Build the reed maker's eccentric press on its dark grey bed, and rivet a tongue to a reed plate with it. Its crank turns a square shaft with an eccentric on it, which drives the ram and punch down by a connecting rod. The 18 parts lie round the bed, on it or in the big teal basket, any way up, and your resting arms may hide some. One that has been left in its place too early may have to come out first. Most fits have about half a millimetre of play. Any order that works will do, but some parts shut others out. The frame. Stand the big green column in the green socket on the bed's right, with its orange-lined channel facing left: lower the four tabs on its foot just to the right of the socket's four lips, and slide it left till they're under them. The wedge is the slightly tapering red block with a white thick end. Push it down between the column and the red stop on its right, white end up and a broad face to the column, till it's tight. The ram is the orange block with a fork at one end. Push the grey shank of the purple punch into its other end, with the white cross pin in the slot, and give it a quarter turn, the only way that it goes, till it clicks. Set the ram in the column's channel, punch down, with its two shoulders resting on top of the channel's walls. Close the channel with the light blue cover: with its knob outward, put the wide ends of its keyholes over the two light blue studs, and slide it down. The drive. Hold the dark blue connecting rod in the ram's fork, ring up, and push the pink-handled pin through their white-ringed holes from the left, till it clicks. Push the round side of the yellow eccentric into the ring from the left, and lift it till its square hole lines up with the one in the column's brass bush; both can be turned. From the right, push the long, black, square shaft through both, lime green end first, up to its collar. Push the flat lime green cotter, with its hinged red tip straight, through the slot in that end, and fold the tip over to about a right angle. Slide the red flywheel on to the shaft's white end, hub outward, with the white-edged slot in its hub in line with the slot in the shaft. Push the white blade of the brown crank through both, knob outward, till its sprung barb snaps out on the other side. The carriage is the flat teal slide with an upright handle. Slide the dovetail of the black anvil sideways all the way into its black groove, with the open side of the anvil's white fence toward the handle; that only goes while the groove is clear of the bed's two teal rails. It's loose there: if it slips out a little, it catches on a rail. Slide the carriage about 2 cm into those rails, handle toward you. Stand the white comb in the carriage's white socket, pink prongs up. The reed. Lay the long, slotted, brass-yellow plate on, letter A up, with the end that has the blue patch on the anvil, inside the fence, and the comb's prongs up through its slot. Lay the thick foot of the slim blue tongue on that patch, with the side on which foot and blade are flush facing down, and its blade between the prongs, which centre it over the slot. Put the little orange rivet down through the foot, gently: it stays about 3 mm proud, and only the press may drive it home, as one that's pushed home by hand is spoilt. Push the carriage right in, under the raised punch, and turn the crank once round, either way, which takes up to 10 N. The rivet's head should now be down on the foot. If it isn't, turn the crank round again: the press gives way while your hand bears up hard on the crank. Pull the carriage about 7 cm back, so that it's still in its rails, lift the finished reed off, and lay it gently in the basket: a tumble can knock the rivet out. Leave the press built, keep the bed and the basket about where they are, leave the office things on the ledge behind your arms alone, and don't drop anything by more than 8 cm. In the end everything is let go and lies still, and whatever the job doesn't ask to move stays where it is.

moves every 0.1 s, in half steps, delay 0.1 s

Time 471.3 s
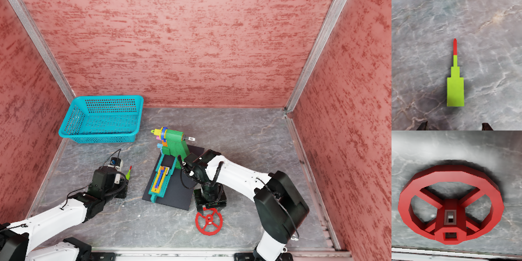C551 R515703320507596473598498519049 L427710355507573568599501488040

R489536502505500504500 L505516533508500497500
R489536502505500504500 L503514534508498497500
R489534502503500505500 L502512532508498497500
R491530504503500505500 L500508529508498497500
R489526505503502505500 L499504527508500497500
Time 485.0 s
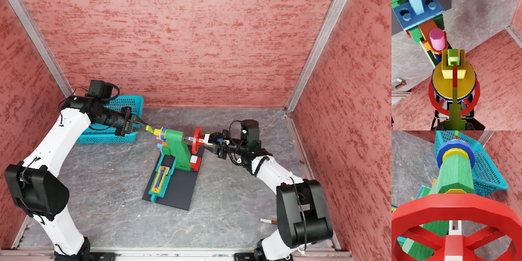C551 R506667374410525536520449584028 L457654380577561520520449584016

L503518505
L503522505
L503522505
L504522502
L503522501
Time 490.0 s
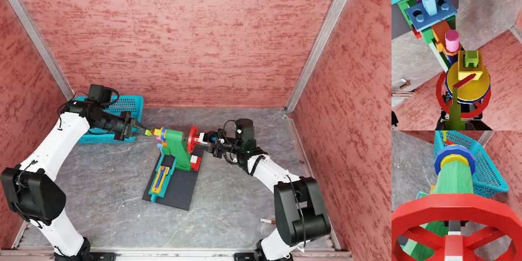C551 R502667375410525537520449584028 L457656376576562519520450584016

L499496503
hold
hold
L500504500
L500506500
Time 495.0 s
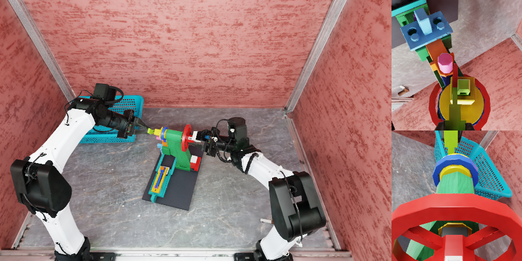C551 R496667377410525535519450585028 L457660381574564518521452585016

R494498502 L497476485
R494498502 L496474483
R494498502 L497470481
R494498502 L496468479
R494498502 L496464476
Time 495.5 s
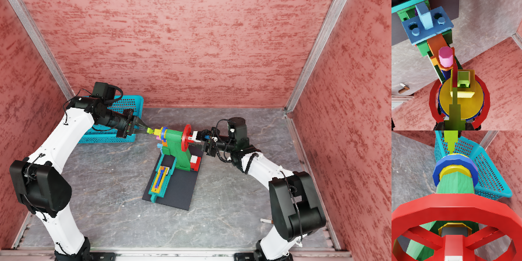C551 R496667377410525535519450585028 L457659380574565517521453586016

R494498502 L495460474
R494498502 L495458477
R494498502 L495458477
R494498502 L496462479
R494498502 L497470481
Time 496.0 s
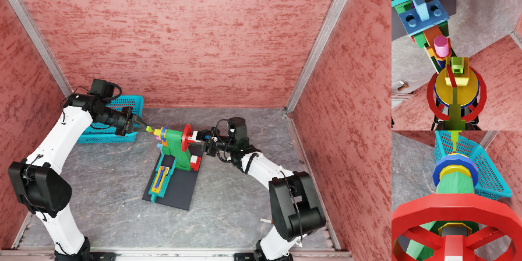C551 R496667377410525535519450585028 L457655380575564518521452585016

R494498502 L497476481
R494498502 L497482481
R494498502 L496488479
R494498502 L496492479494502499500
R494500502 L496494479494502499500
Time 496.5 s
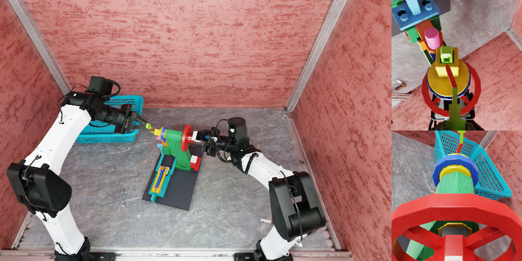C551 R496667377410525535519450585028 L457652380575564519520450584016

R494498502 L496494479494502499500
R494498502 L498492482
R494498502 L497492485
R494498502 L499490488
R494498502 L500488493
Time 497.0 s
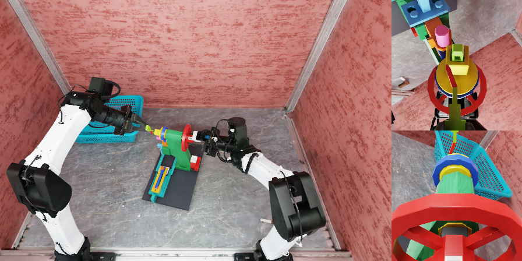C551 R496667377410525535519450585028 L457653378575564516521453586016

R494498502 L501490494
R494498502 L501494497
R494498502
R494498502
R494498502 L499504503
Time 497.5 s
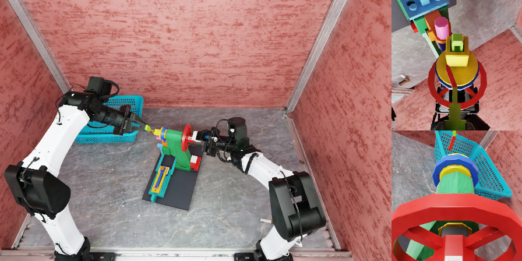C551 R496667377410525535519450585028 L457651377575563517521452585016

R494498502
R494498502
R494498502
R494498502
R494498502
R494498502
R494498502
R494498502 L501500504
R494498502 L502496506
R494498502 L502496511
R494498502 L504496514
R494498502 L504504514
R494498502 L504516514
R494498502 L503524515493498500500
R494498502 L503526515494498502500
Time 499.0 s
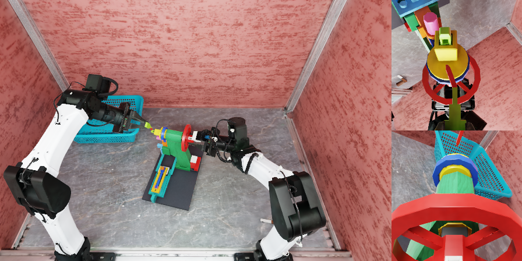C551 R496667377410525535519450585028 L457649379576563519521450584016

R494498502 L503524515494498502500
R494498502 L503526515494498502500
R496498501 L502530513493498500500
R496498501 L503530515491498501500
R494498502 L503532512491498501500
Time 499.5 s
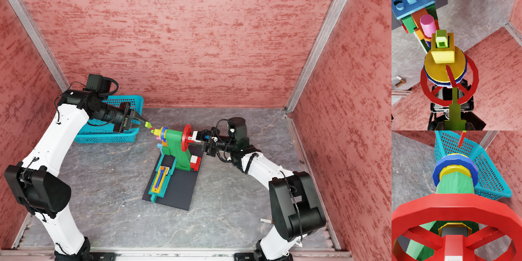C551 R496667377410525535519450585028 L458649379576562519521449583016

R494500502 L503528512491498501500
R494498502 L502526511491498501500
R494498502 L502526511491498501500
R496498501 L502526511491498501500
R494498502 L502528511491498501500
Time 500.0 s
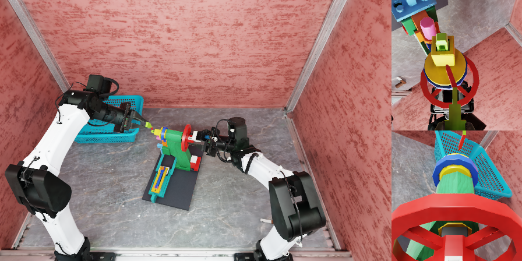C551 R496667377410525535519450585028 L458650380576562519521449583016

R494498502 L503524508493498500500
R494498502 L501516504
R494498502 L501506502
R494498502
R494498502
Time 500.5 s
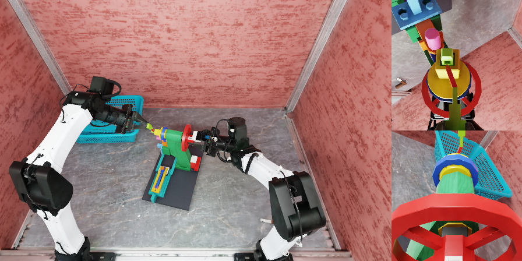C551 R496667377410525535519450585028 L458653381576563518520451585016

R494498502
R494498502
R494498502
R494498502
R494498502 L500504500
R494498502 L501506502498502501500
R494498502 L501508502
R496498501 L501508502
R496498501 L500504500
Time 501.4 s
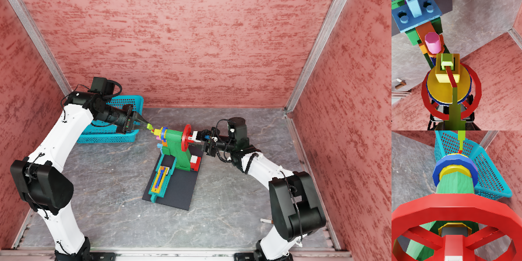C551 R496667377410525535519450585028 L458655381576563517520453586016

R494498502 L500502500498500501500
R494498502
R496498501
R494498502
R494498502
R496498501
R494498502
R494498502
R494498502
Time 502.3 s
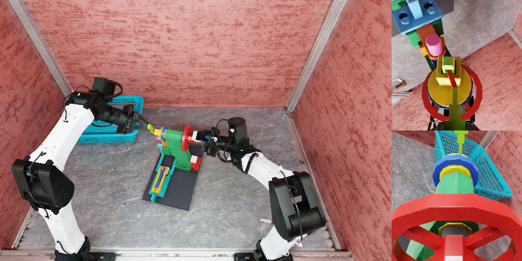C551 R496667377410525535519450585028 L458655382576563517520453586016

R494498502
R496498501
R494498502
R494498502
R494498502
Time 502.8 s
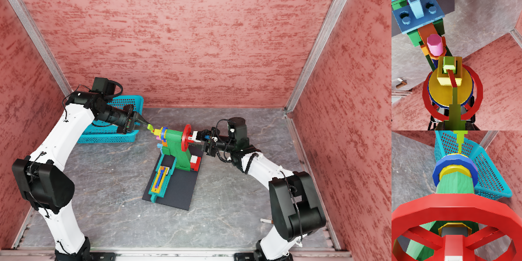C551 R496667377410525535519450585028 L458655381575564516521454586016

R496498501
R496498501
R494498502 L497500499
R494498502 L499504498504500499500
R494498502 L499506498
R494498502 L498508497
R494498502 L498510497
R496498501 L498512497
R494498502 L499516498
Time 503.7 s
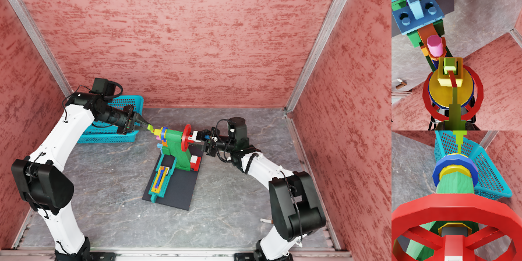C551 R496667377410525535519450585028 L458656381576563517520452586016

R496498501 L498520501
R494498502 L499522503
R494498502 L501526504
R496498501 L500530507
R494498502 L501534509
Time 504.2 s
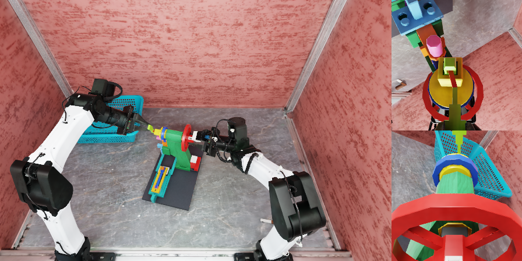C551 R496667377410525536519450585028 L458656381576562518520451585016

R494498502 L502538511
R494498502 L502542513
R494498502 L503546515
R494498502 L504550517
R496498501 L503550519
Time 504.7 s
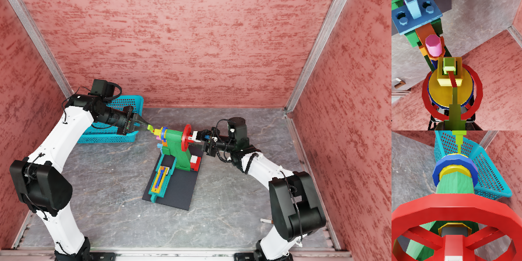C551 R496667377410525536519450585028 L458656381577561518520451585016

R496498501 L503554519
R494498502 L503554519500498507500
R494498502 L503552519500498507500
R496498501 L500552519500498507500
R496498501 L499552520499498510500
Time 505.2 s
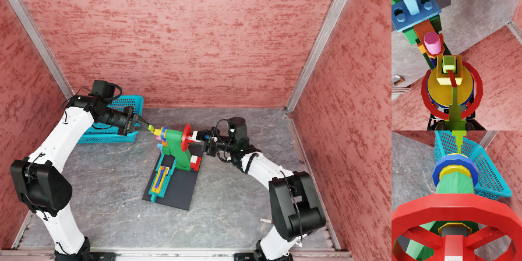C551 R496667377410525536519450585028 L459656381579559517519450585016

R494500502 L499552520499496510500
R494498502 L499552520499496510500
R496498501 L497552521499496510500
R496498501 L497552521499496510500
R494500502 L497552521499496510500
R494498502 L497552521501496512500
R496498501 L497552521501496512500
R496498501 L497552521499496510500
R496498501 L499552520499496510500
R494500502 L500500500500500500500
R496498501
R496500501
R494498502
R494498502
R496498501 L500500500
R496498501
R496500501
R494498502
R496498501
R496498501
R494498502
R494498502
R496498501
R496498501
R496498501
R494498502
R496500501
R496498501
R494498502
R496498501
R494498502 L497500499
R494498502 L496500498
R496498501 L493500497
R494498502 L492502496
R494498502 L491504494
R496498501 L490504492
R494498502 L488506493
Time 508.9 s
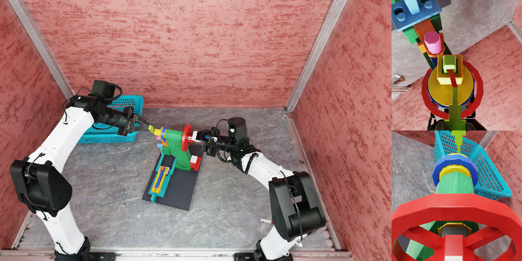C551 R496667377410525536519450585028 L459656381579559517519450584016

R494498502 L488506493
R496498501 L489504495
R496498501 L489502495
R496498501 L489500495
R496498501 L494498494
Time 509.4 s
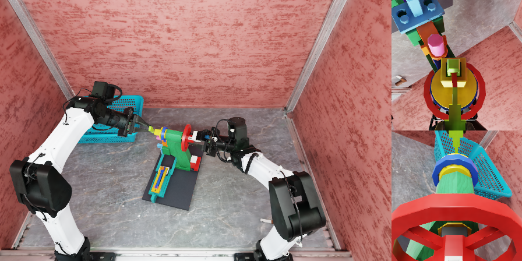C551 R496667377410525536519450585028 L459657381579560516520451585016

R496498501 L497496495
R494498502 L497494495
R494498502 L497494495
R496498501 L497494495
R496498501 L497494495
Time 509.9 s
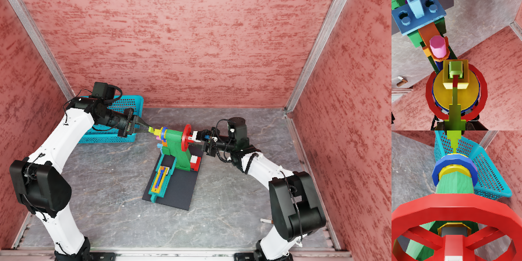C551 R496667377410525536519450585028 L459657380579560516521450584016

R496498501 L497494495
R496498501 L498496497
R496498501
R496498501
R496498501
R496498501
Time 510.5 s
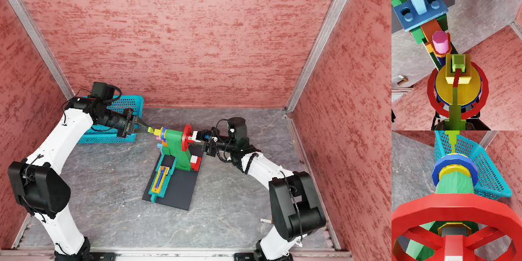C551 R496667377410525536519450585028 L458656379579560516520450584016

R496498501
R496498501
R496498501 L499502503
R496498501
R496498501 L501502504
R496498501 L501502504
R496498501 L500500507
R496498501 L498500508502500499500
R496498501 L499500510
R496500501 L501502512
R496498501 L502504513
R496498501 L500508514
R496498501 L501510516
R496498501 L502512518
R496498501 L502516521
R496498501 L503520522
R496498501 L501524523
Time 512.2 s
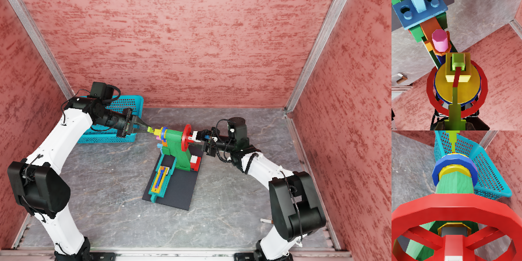C551 R496667377410525536519450585028 L458656379579559516520450585016

R496498501 L502526525501500502500
R496498501 L503526522
R496498501 L502524521
R496498501 L502520518
R496498501 L502520518
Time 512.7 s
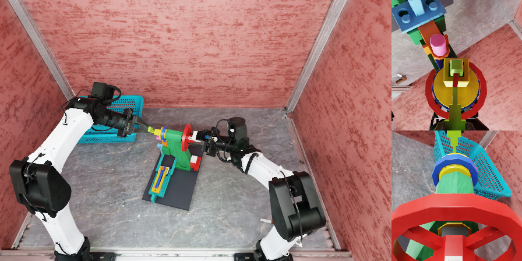C551 R496667377410525536519450585028 L458657380580558516520450584016

R496498501 L502520518
R496498501 L502520518
R496498501 L501518516
R496498501 L499510510
R496498501 L499502503
R496498501
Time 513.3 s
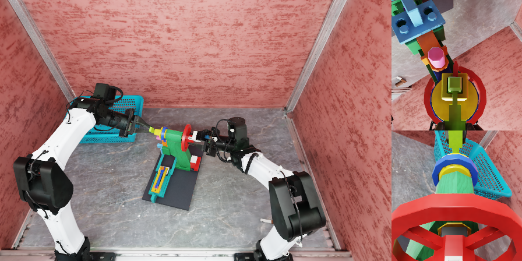C551 R496667377410525536519450585028 L459660382580559515520451585016

R496498501
R496498501
R496498501
R496498501 L499500503
R496498501 L499504506499498503500
R496498501 L499508506
R496498501 L498512508
R496498501 L499514510
R496498501 L499518513497498502500
R496498501 L499520513
R496498501 L497520514
R496498501 L497514509
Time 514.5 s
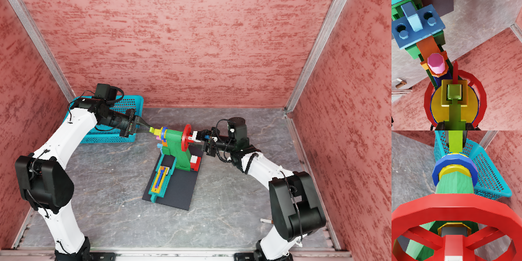C551 R496667377410525536519450584028 L459661383579559515520451585016

R496498501 L497510507
R496498501 L497508507
R496498501 L497508507
R496498501 L497508507
R496498501 L496508505
R496498501 L496506505
R496498501 L498506504
R496498501 L498506504
R496498501 L498504504
R496498501 L498504504
R496498501 L498504504
R496498501 L499504503
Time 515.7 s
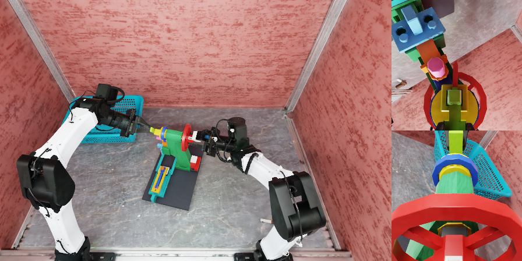C551 R496667377410525536520450585028 L459662384579559515520452585016

R496498501 L499504503
R496498501 L499504503
R496498501 L499504503
R496498501 L499504503
R496498501 L499504503
R496498501 L499504503
R496498501503500498490 L503500498500500500490
R496498501 L508496494499502498490
R496498501 L508496494500502500514
R496498501 L508496494502502499511
R496498501 L508496494501504497508
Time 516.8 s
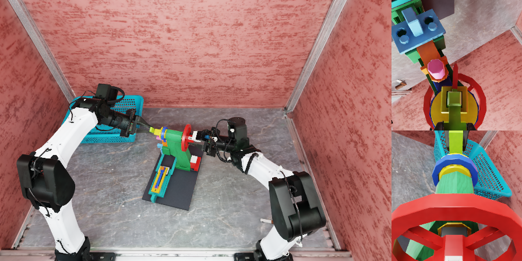C551 R496667377410525536520450585028 L458664386577562517520452585027

R496498501 L516480480499506491500
R496498501 L517470472498508489500
R496498501 L520468468497508488500
R496498501 L508462466497508488500
R496498501 L496458464495508489500
